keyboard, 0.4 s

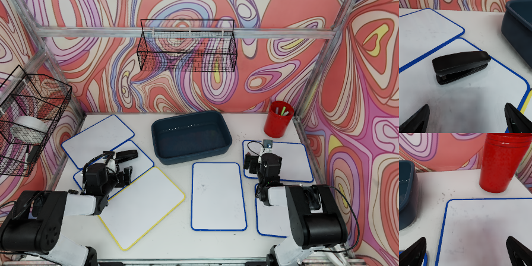R 250 789 550, 10 39 92, 99 1 -11, 96. L -334 831 510, 6 51 86, 100 -6 -4, 88. Camera 883, 0 76 65, 100 0 0

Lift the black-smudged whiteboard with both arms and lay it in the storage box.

R> a15 f12 s6 k10 q4 j1 x3 L> d46 f8 w5 k6 e2 l5 x16
